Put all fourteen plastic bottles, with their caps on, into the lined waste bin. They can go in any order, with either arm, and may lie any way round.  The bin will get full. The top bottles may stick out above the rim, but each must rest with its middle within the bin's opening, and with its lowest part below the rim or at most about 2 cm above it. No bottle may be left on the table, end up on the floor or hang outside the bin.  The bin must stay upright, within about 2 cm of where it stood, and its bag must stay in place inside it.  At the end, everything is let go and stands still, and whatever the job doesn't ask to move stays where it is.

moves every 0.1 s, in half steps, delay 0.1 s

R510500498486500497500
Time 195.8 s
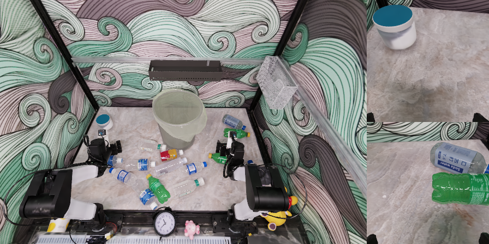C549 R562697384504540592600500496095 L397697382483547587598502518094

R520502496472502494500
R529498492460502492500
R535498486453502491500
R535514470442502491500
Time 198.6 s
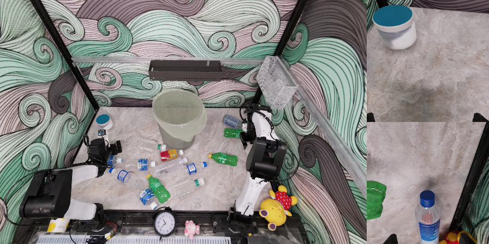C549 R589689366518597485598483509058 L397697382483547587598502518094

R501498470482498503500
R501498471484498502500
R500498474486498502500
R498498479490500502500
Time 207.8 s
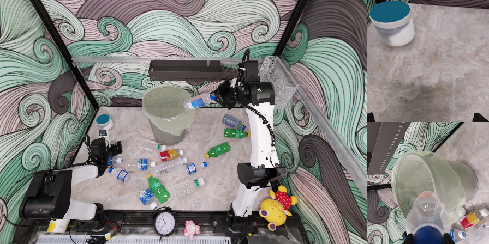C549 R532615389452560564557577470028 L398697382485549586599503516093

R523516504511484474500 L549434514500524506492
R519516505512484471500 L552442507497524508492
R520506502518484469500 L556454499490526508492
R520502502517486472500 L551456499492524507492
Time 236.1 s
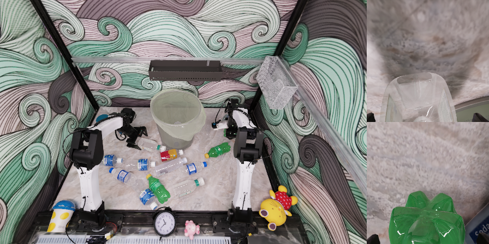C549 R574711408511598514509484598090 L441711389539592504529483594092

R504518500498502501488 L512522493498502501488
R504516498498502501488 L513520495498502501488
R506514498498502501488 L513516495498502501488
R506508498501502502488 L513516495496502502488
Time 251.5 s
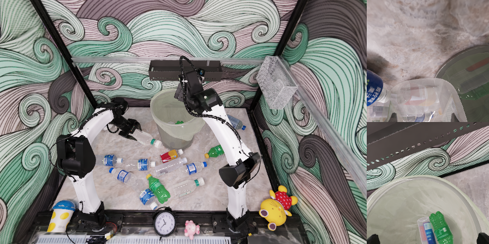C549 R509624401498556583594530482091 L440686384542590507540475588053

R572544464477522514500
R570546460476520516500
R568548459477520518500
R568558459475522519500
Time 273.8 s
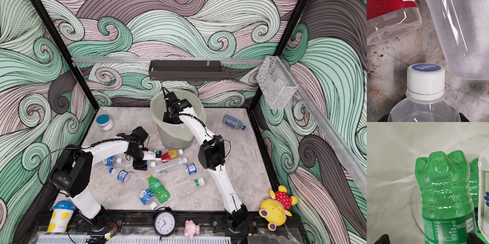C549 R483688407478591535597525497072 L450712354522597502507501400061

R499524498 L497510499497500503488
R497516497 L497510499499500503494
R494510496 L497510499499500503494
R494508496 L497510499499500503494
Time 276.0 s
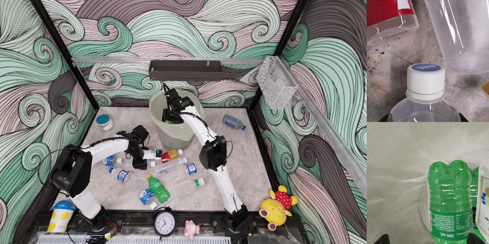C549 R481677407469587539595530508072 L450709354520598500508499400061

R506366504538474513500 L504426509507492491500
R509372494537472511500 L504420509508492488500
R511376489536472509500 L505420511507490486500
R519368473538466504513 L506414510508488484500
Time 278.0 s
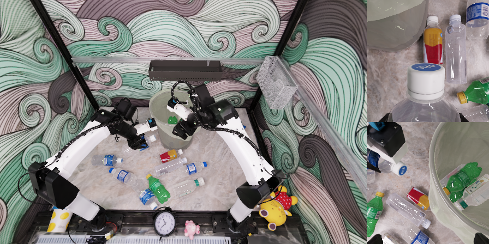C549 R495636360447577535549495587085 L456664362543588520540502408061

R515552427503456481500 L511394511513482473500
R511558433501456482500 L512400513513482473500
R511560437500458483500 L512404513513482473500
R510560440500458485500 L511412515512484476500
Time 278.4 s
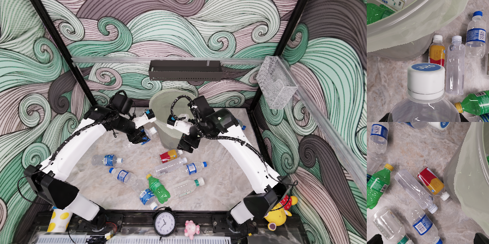C549 R498647350451584523531492595085 L458654364548583528548501412061

R513562441501458487500 L512416514510484477500
R513562441500458489500 L513420516511486478500
R510560446501458491500 L514432518509488479500
R506558450501458491500 L514442518508490482500
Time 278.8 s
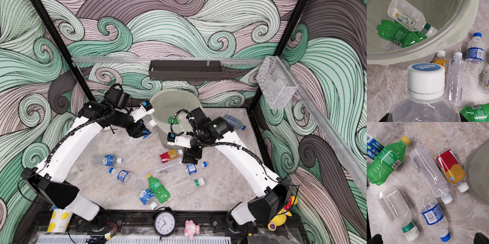C549 R501661340458590509510495599085 L460644367552578535556500417061

R506560450501458493500 L514444518508490482500
R507562449501458493500 L514442518510492481500
R510562451501460493500 L513442516510494483500
R508554456500462496500 L515442515512494482500
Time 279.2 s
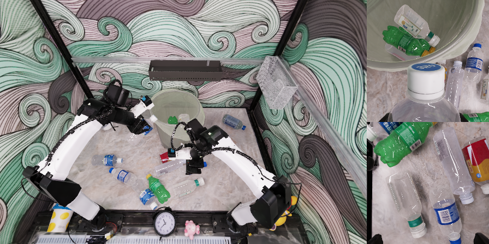C549 R503672333464593499493498600085 L461641369553576537560497420061

R503534471502470499500 L514448514511496485500
R504526477503474501500 L513452510512498487500
R504524477503476501500 L513454510513500488500
R504526472500478500500 L512454508513500488500
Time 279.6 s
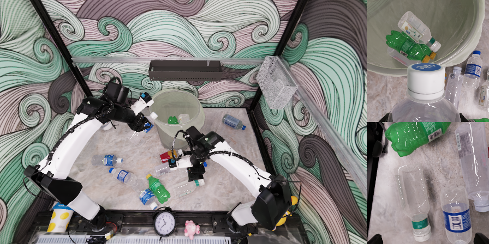C549 R504681329468594494478499598085 L462639371554575539563495422061

R505522474500480500500 L510454509513500488500
R504514479501484502500 L510456509513500488500
R503512481501486502500 L509458507513500488500
R504510483501488502500 L509458507513502490500
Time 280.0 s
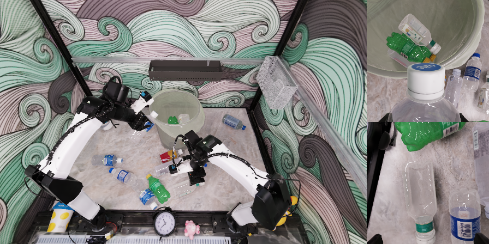C549 R505685326470595490472501596085 L462638372554574540563495423061

R504508483501488502500 L510456509513502490500
R506508483500488500500 L510456509513502490500
R506508483500490500500 L509458507513502490500
R505504485500492500500 L508462503511502491500
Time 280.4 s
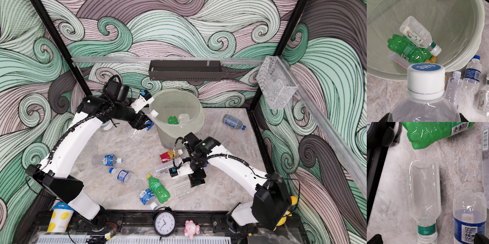C549 R506687325471595489468501595085 L462637372555573540564495423061

R504500488501494502500 L508462503511502491500
R503496490 L508462503513502490500
R503496492 L508462503513502490500
R503496492 L507464501511502491500
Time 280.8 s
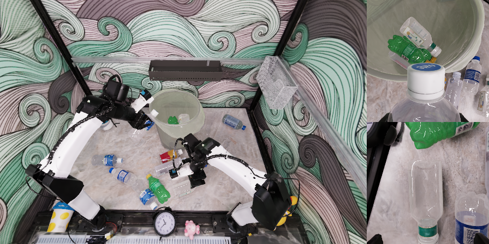C549 R506688325472595488467502594085 L463637373555572541564495423061

R504496490 L504468498510502494500
R503496492 L503476497507502495500
R501498493 L500486496
R500500496 L498490494
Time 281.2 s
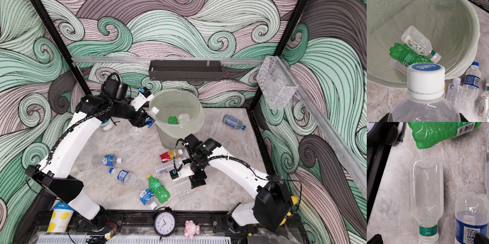C549 R506687324471595489465500594085 L464634374558570543563495423061

R500500496 L498492494
L496494495
L497496497
hold
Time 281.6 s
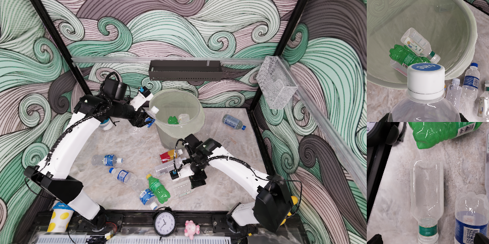C549 R506687324471595489465500594085 L464632373558569544563496423061

hold
L498506501
L500506500
L500506500
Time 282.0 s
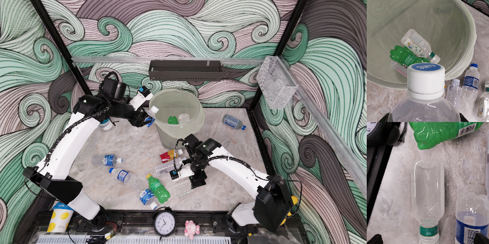C549 R506687324471595489465500594085 L464632373558568544563496422061

L498506501
L500506500
L500506500
L501504502
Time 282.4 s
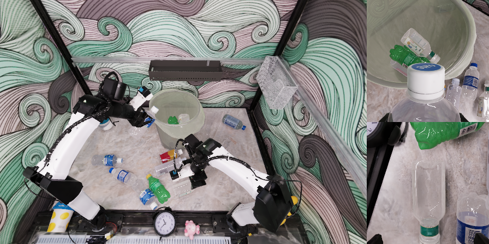C549 R506687323471595488465501594085 L464632373558569544563496422061

L501504502
R498508501 L511480515501492491500
R496514500 L521454530501486482500
R494518500 L523450534502484480500
R491518504 L532450545499480477500
R488520507 L536456552496478474500
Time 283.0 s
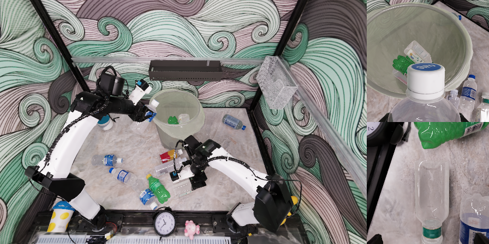C549 R506689322472595487464502593085 L466623376561562549567492426061

R488520507 L539456558497478471500
R488524507 L539458564496476469500
R486526508503504501500 L540458570497474467500
R489524509 L535464564499476472500
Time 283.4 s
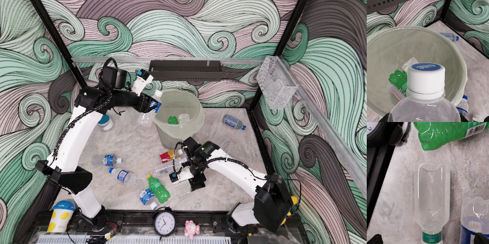C549 R505691322471595487464501593085 L471616382565554553571483431061

R487528510 L540480570500476474500
R485530511 L543490580498476473500
R484532509502506499500 L550492590499474472500
R485534511 L551514594496474476500
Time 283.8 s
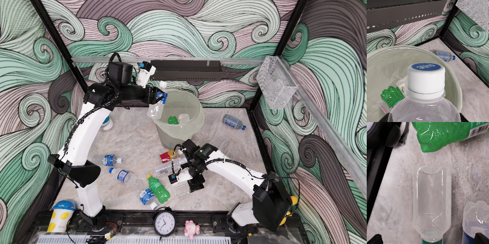C549 R504695321471595487464502593085 L479612392567545559574471439061

R485532511503506501500 L547534589492476481500
R486534512503506501500 L544544581492478486500
R486534512 L540554572491478489500
R483532511 L538566562489480494500
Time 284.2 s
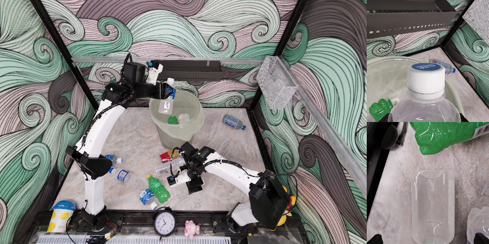C549 R503698321471595487465502594085 L486618401565544562576464446061

R483532511 L535574555487482495500
R485532511 L536588552482484499500
R485534511504504500500 L535600548479484502500
R485534511504506498500 L535606544478484505500
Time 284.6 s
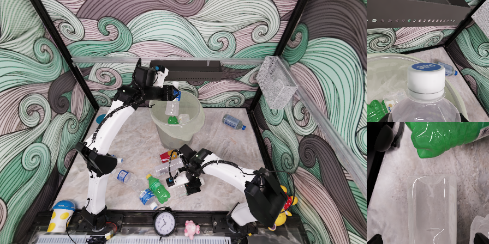C549 R501702321471595487465502594085 L491627406562548562578459453061

R485532511504506500500 L532604537480484504500
R486532514504506500500 L527598530481484506500
R488534513504506500500 L522596528481484506500
R488532513504504498500 L525606531481486506500
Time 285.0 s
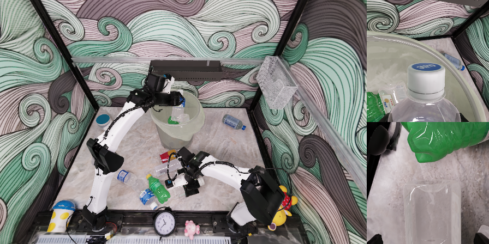C549 R500706320470595487466502594085 L496641409559556559581456461061

R487532512504504498500 L527614530479486506500
R488528513506504500500 L528608527481488508500
R492522512506504500500 L520580522487490505500
R495522513506504500500 L514568518490490506500
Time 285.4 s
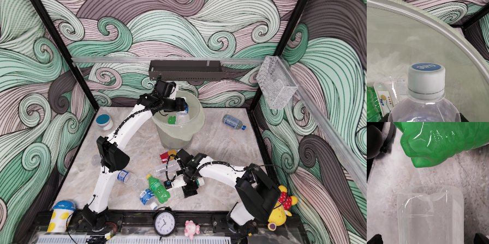C549 R498709320470595487466502594085 L501656411555563554583454469061

R493520514504504498500 L507558512491490506500
R495522513504504498500 L506556515491490506500
R496522510503504497500 L507560512492492507500
R496518510506504498500 L508564514492494507500
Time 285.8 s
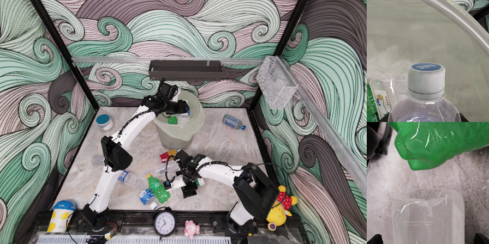C549 R498711320470594487467502594085 L502661411554566552584454472061

R496516510504504498500 L503558514492494507500
R498516512504504498500 L501552513494494507500
R498516512504504498500 L500546511494494507500
R500516511503504497500 L499546509494494507500
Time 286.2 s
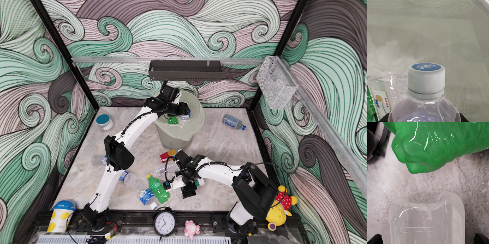C549 R497712320470594488467502594085 L503665412553568551585454473061

R500514511503504497500 L499548509492494507500
R499516509503504497494 L499550509494494507514
R497518510504504498494 L499548509494494507514
R497516510506504498488 L499542507497494508510
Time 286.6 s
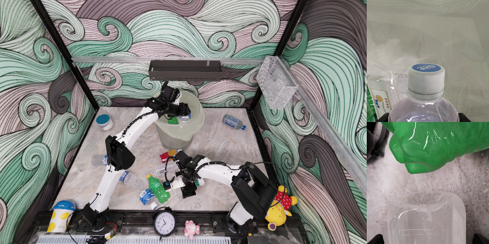C549 R497712320470594487467502594081 L503668412552569550585454474069

R499516509505504496488 L499532507498494505500
R500512511503504497488 L497532508498494505500
R500512511504504498488 L497532508498494505500
R501510513504504498488 L497528510500496504500
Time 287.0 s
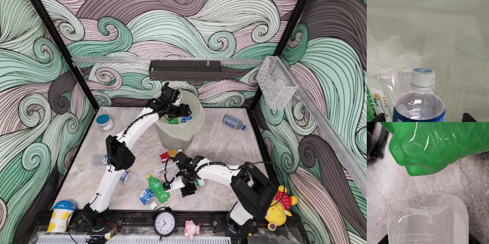C549 R497713320470595488467502594064 L503670412551570549586455475074

R501510513504504498488 L497520508
R502510510503502497488 L499514507
R501508508503502497488 L500508504
R501508508503502497488
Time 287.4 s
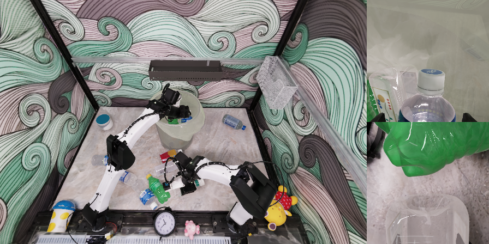C549 R496713320470595488468501595051 L503672413549571550587456477074

R503506507503502497488
R502506506501502497494
R504506505501502497494
R503506503501500497494
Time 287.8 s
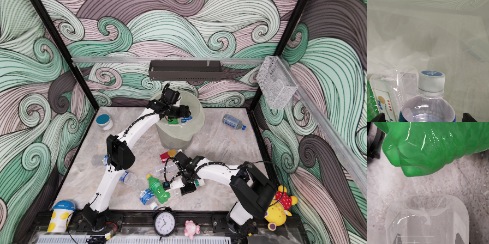C549 R496713321470595488468501595051 L503672413549571550587456477074

R503506503501500497504
R503506503
R503506503
R503506503
R503506503
R503506503
R504494505 L491474499502498499500
R505482507 L483446500506498498500
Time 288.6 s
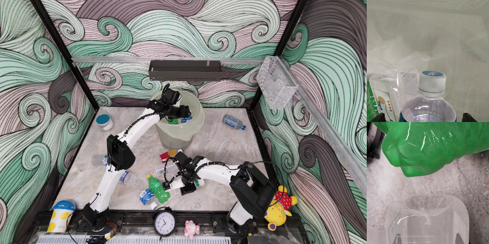C549 R496713321470595488468501595051 L503672413549571550587456477074

R504472509 L478422494511496495500
R502464510502502499500 L472412490513492495500
R501454508 L467410483511490495500
R500460506 L469406489513492495500
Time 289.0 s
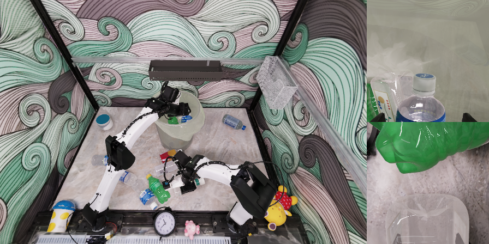C549 R497712322472595490469501595051 L502666413549569553587456476074

R499452507502502506500 L468384481516490491513
R499446509503502507500 L465372473520488490513
R496434512503504507500 L460362466520484490507
R495440513503504507500 L467378468518488491500
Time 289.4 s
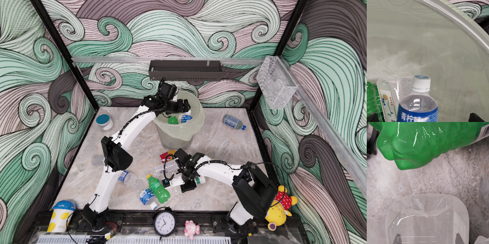C549 R497709323472595490470501595051 L500657412549565558587455477087

R496440510503504507500 L467384466518486491500
R499442509503506507500 L461396462515484494500
R498436512503506507500 L452392457513482495500
R496440510504506509500 L456404462511484495500
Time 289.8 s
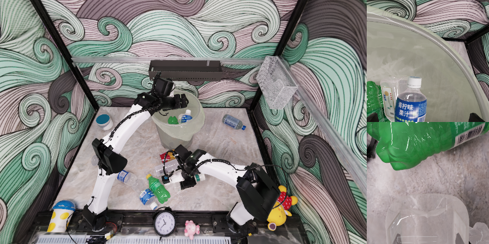C549 R496704325470595492472499596051 L497644408547560565586454479087

R495432515505508511500 L440404449507480495500
R497422519506510510500 L426402435505476496500
R495410526507512512500 L412412422498472496500
R492402529510514513500 L405426416497470497500
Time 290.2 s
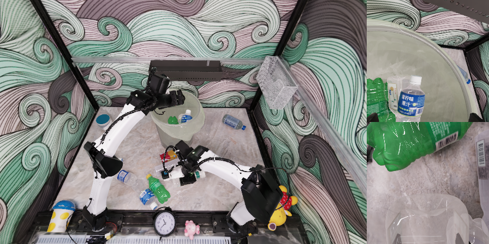C549 R496698328468595496476496597051 L491634403542558570587454485087

R495406526508514514500 L407446419493470499500
R498410522507516512500 L409478425486470502500
R498410522507516512500 L410498429482468503500
R498408522508516514500 L410514429478468505500
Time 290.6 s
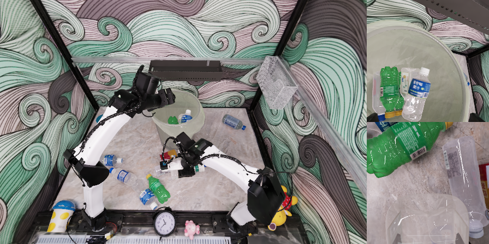C549 R494686334463593503484490598051 L479626391533560573588452500087

R496406523508516514500 L410522427477468503500
R499406524509516516500 L411524424479468502500
R498406522511516515500 L411528424479468502500
R499408524511516515500 L414532427478468500500
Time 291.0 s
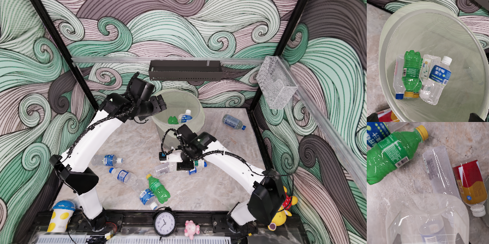C549 R492676339459591510493486599051 L468632381522570568588455518087

R498406522511516515500 L417538430478468500500
R498406527511516517500 L418546432477468501500
R500410526509516516500 L419550434477466503500
R499414524509516516500 L420550436479466502500
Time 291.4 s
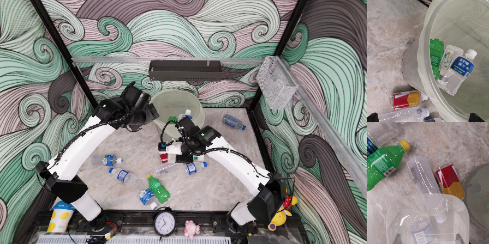C549 R491666343455588517500481598051 L460639373514577563585458532087

R499420524508516514500 L422554437480466504500
R498426522508516514500 L420554437480466504500
R500434522507514512500 L423556439480466504500
R500436522507514512500 L424558440478466505500
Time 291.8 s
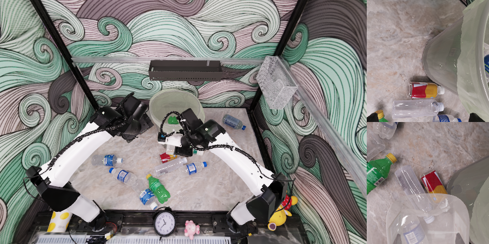C549 R490656348452584524509477597051 L453648365505584555580464548087

R500438522507512512500 L424560440479464506500
R499440520507512512500 L424562440480462508500
R500442517507510512500 L426562440480464508500
R502446514507510512500 L427562437480464510500
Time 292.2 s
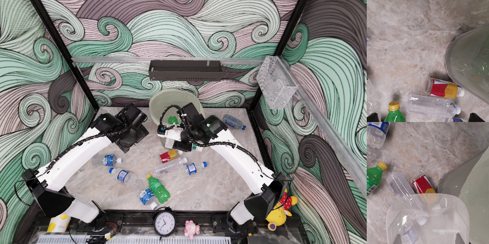C549 R490650352451582530516475596051 L446659358496589545573472562087

R502448514507508512500 L427562437483464511500
R502450514507508512500 L430560436483464511500
R502450514507508512500 L433562437482464514500
R501452513508506510500 L436560438482464514500
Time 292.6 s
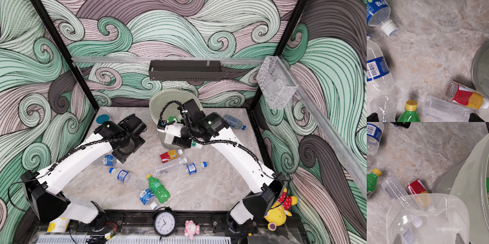C549 R489646355449579533521474594051 L439671350487593533562482576087

R500452511508506510500 L438558437483466516500
R501458508506504509500 L446540447487474512500
R502462506506504509500 L450530451490476513500
R503466503506504509500 L451524455492478512500
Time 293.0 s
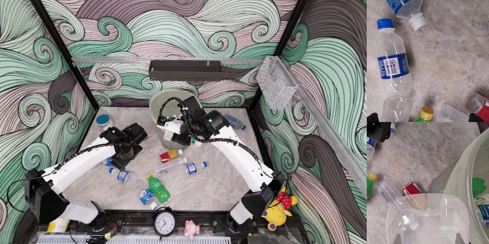C549 R489643356449578536524473593051 L435679345480595524554490584087

R503466503506502509500 L453524454492480512500
R503466503506502509500 L454522456492484512500
R502464504507502508500 L458516461494486511500
R501464502507502508500 L462512466494488511500
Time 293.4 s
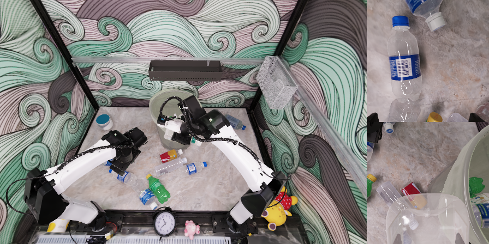C549 R489643357449578536525473593051 L432683341476595519547494588087

R501466502506502509500 L463510468494488511500
R500466500506500509500 L463510468494490511500
R501466502506500509500 L462512466492490512500
R501466502506500509500 L463512468492492512500
